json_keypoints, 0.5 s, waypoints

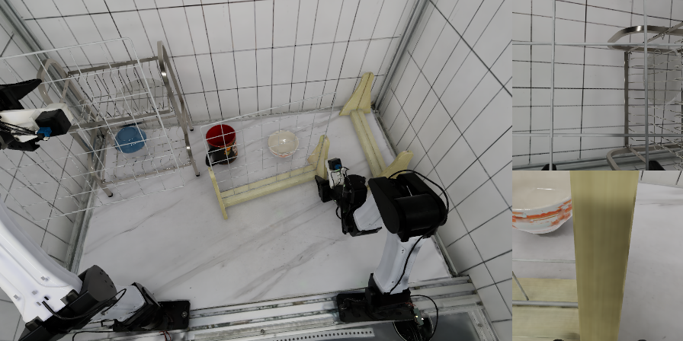R 408 -228 38, 88 28 -38, 30 -95 0, 44. L 295 374 529, 93 -28 -24, -27 -6 -96, 52. Camera -100 0 864, 55 0 -83, -4 -100 -3
{"right": {"points": [302.4, -261.2, 83.1, 398.8, -197.2, 38.0, 418.2, -258.5, 38.1]}, "left": {"points": [183.7, 407.7, 557.3, 285.7, 372.1, 493.8, 305.0, 376.8, 563.4]}}

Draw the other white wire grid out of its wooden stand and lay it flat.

{"right": {"points": [302.1, -261.6, 83.1, 405.5, -218.6, 38.9, 411.5, -237.6, 38.9]}, "left": {"points": [183.7, 407.6, 557.1, 291.0, 373.3, 512.8, 299.7, 375.4, 543.9]}}
